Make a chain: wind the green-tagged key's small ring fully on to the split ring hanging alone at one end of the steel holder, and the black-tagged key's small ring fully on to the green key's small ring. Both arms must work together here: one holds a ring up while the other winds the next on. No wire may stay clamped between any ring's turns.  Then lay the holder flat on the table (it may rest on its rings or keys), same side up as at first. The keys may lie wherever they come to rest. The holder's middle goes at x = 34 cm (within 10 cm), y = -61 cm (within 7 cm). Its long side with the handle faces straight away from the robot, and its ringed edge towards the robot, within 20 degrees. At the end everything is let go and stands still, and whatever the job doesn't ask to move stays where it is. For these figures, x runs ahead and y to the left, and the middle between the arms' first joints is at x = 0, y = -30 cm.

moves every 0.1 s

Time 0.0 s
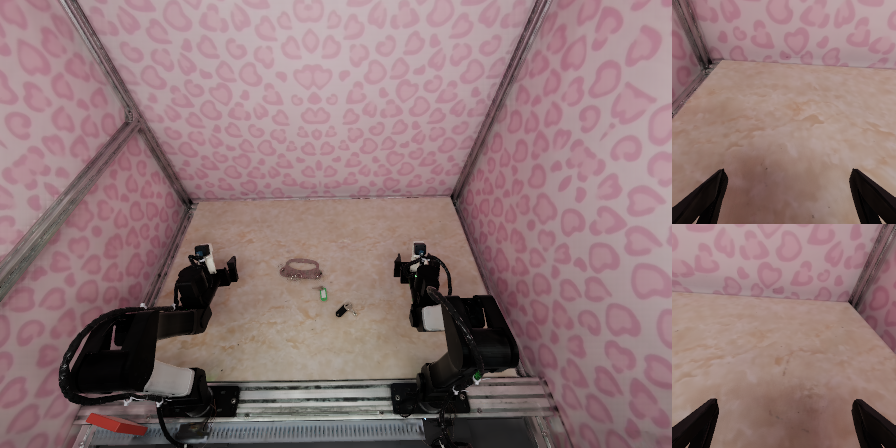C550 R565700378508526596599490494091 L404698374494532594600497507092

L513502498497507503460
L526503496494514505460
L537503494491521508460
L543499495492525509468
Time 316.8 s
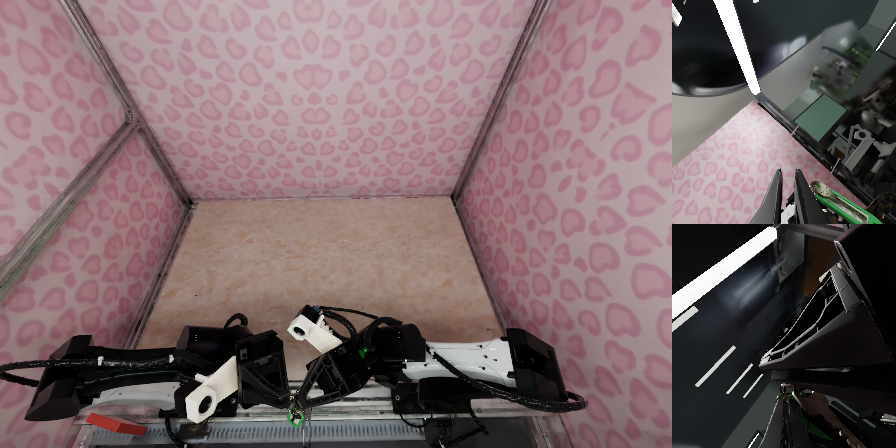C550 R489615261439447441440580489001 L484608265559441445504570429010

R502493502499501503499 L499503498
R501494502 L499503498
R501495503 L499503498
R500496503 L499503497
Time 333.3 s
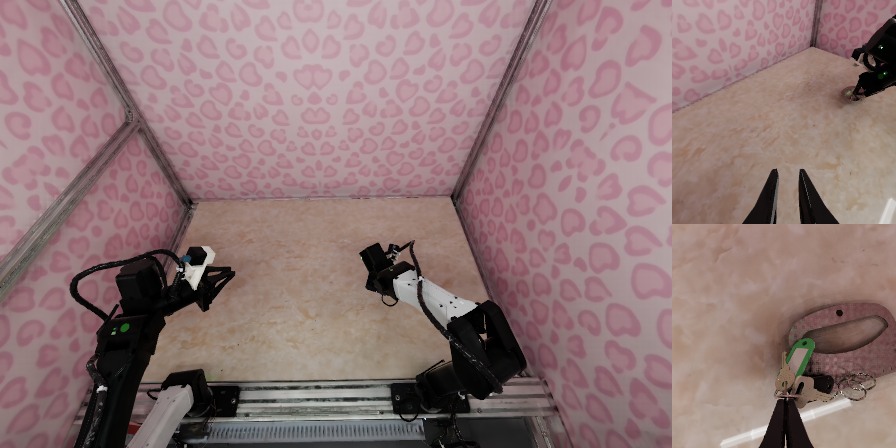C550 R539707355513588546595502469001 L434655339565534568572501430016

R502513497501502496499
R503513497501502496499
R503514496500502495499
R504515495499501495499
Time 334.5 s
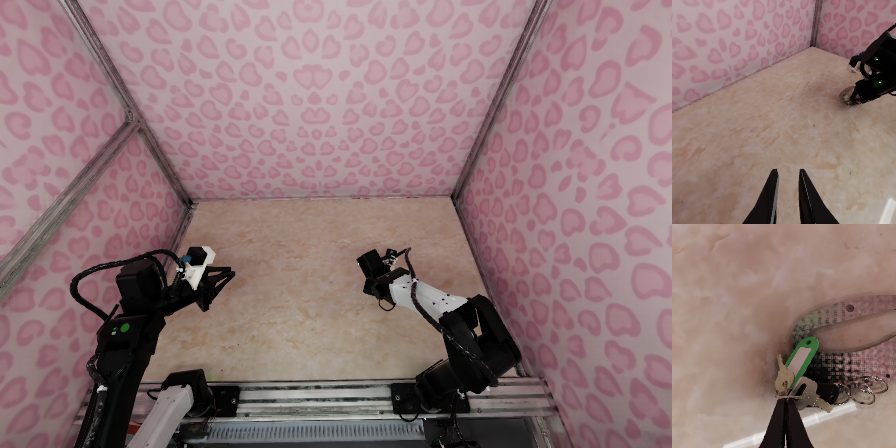C550 R537712355512587547595503469001 L434655339565534568572501430016

R506506495499501495499
R505504496499501496499
R503502498
R502501498
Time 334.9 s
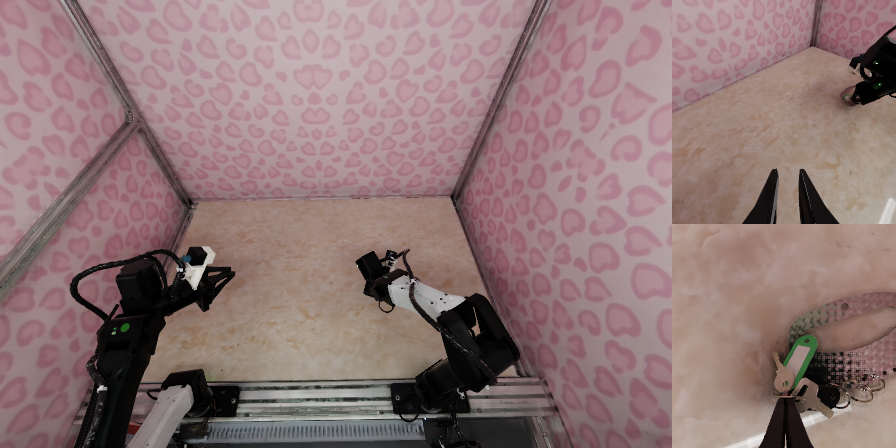C550 R538713354516587547595500468001 L434655339565534568572501430016

R501501498
R501501497
R501501497
R500501498
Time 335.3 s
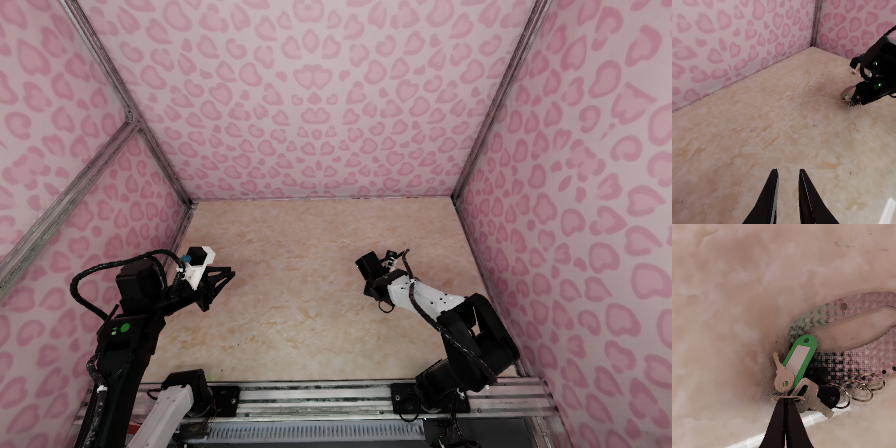C550 R539714354517587547595499468001 L434655339565534568572501430016

R500501498
hold
hold
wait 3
R499503500
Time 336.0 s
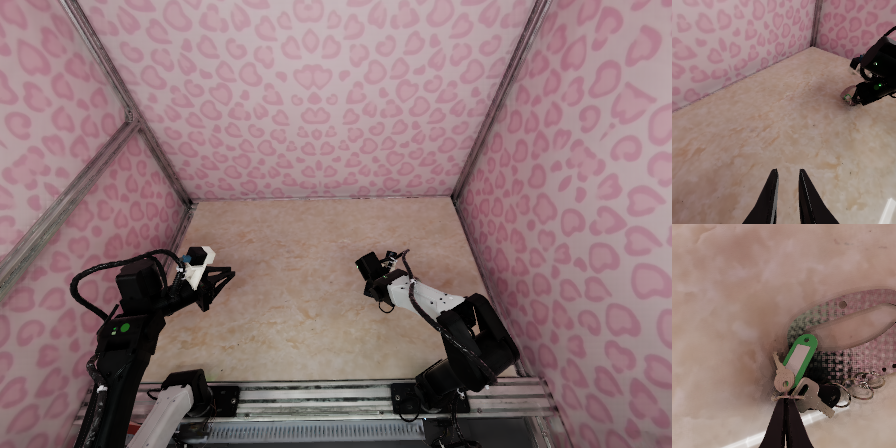C550 R539714354517587546595499468001 L434655339565534568572501430016

R498505500
R498505500500500500515
R497503502501500501515
R498500503501500501511
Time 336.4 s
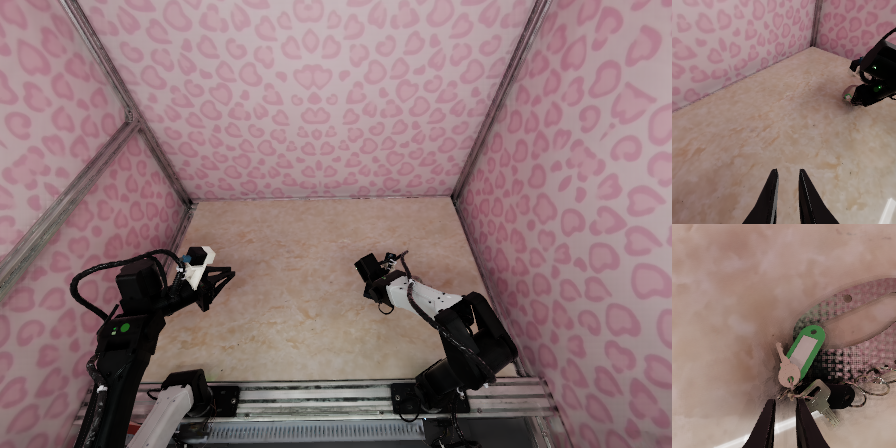C550 R539715353517588545595498468015 L434655339565534568572501430016

R498499504
R498499504
R498499504
R497492500502500501505
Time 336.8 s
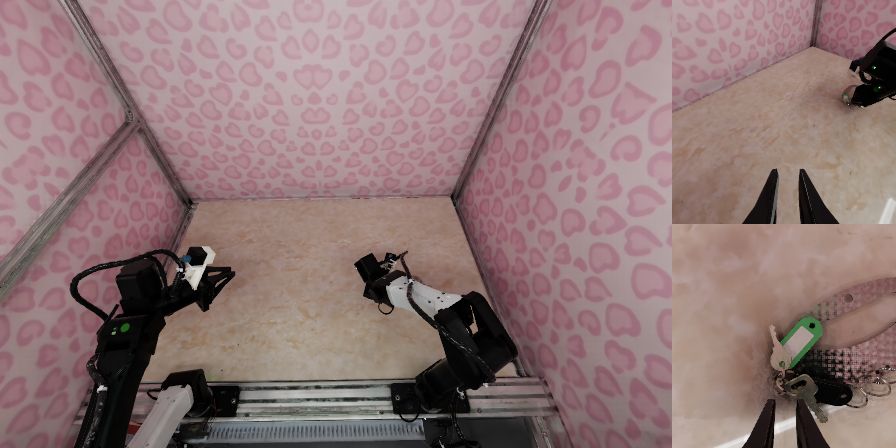C550 R539715353517588545595498468016 L434655339565534568572501430016

R496485496502500501505
R494463491
R495441487
R494426484
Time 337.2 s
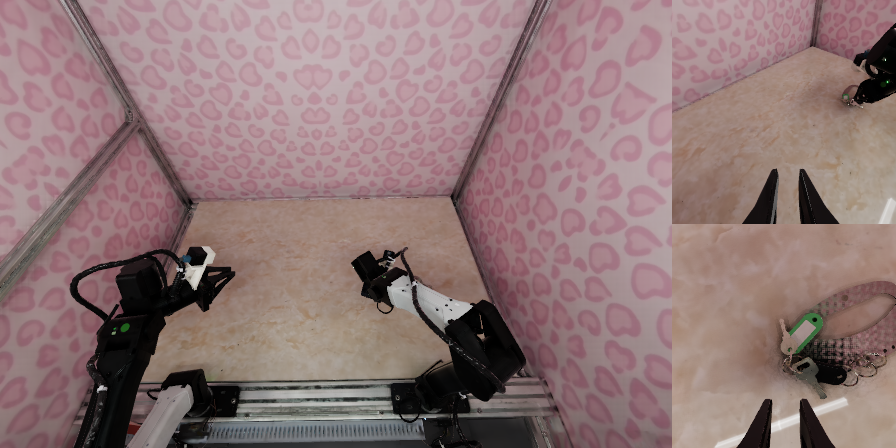C550 R536709351516587546595499469019 L434655339565534568572501430016

R497425478
R504454477497502497500
R510479481495503496500
R512496486495503496500
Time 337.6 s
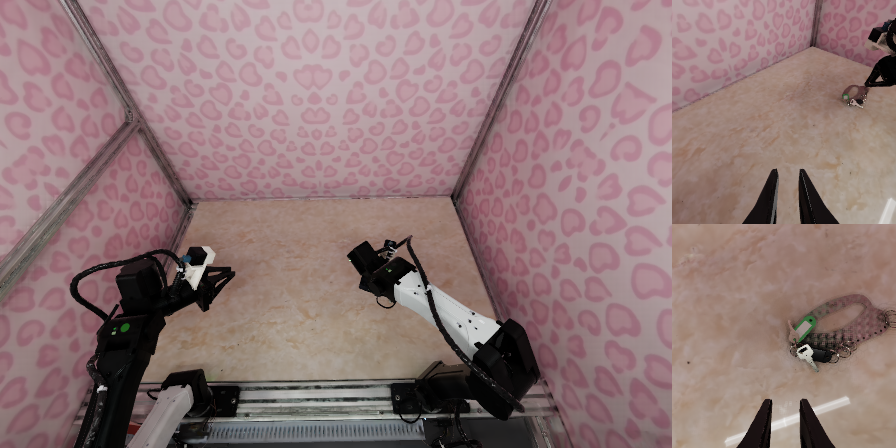C550 R533691347514586548595501469019 L434655339565534568572501430016

R509497492497502497500
R505495496
R504495498
R502494500
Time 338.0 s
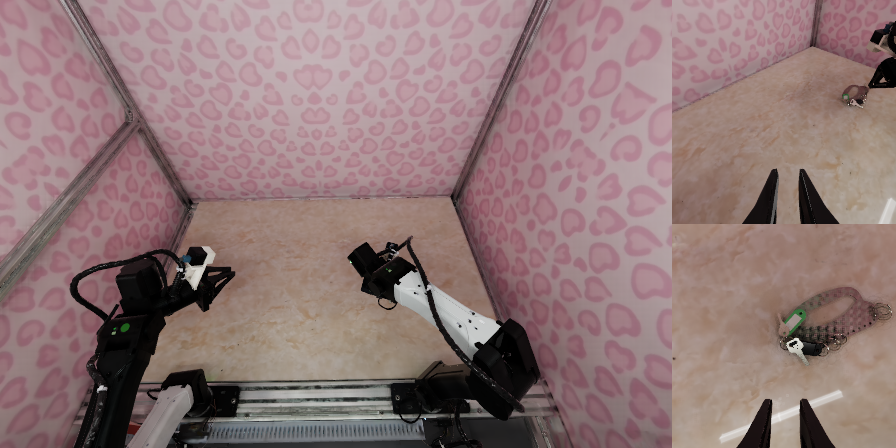C550 R535691345517587545595498468019 L434655339565534568572501430016

R501494501
R500494502
R500496501
hold
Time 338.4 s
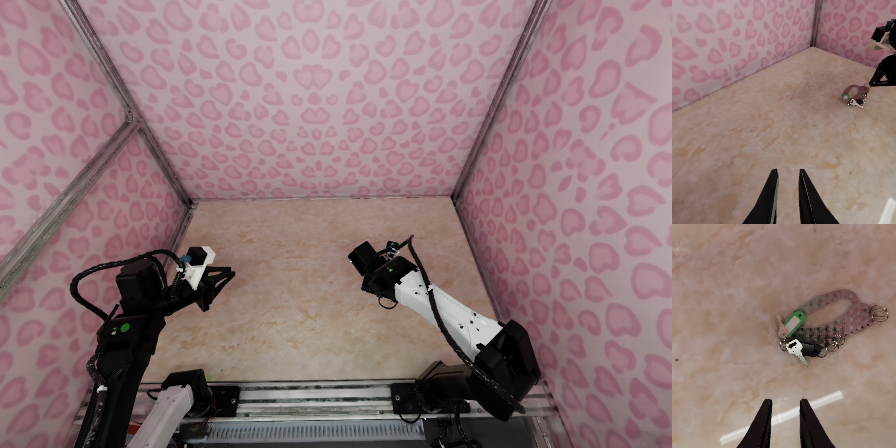C550 R535690346517587546595499467019 L434655339565534568572501430016

hold
hold
hold
hold
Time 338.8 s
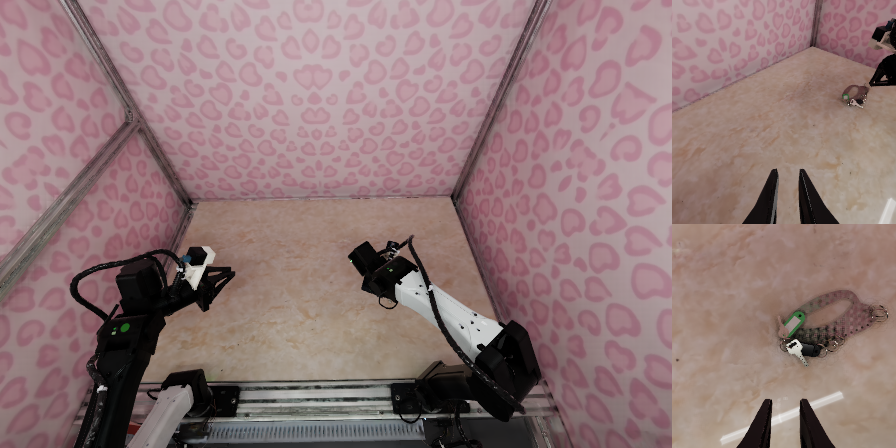C550 R535690346517587546595499467019 L434655339565534568572501430016

hold
hold
hold
hold
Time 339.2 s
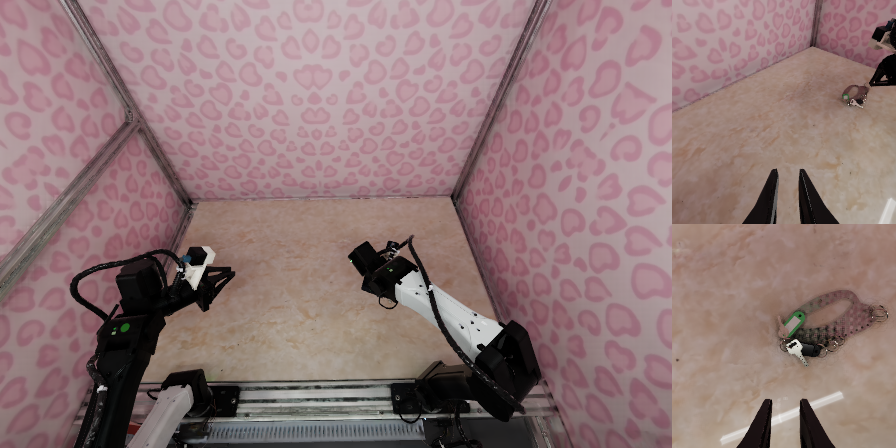C550 R535690346517587546595499467019 L434655339565534568572501430016

hold
hold
hold
hold
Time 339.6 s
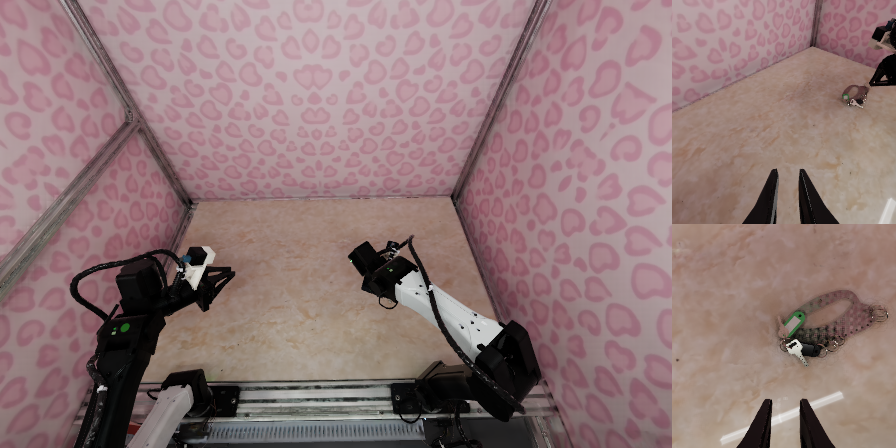C550 R535690346517587546595499467019 L434655339565534568572501430016

done
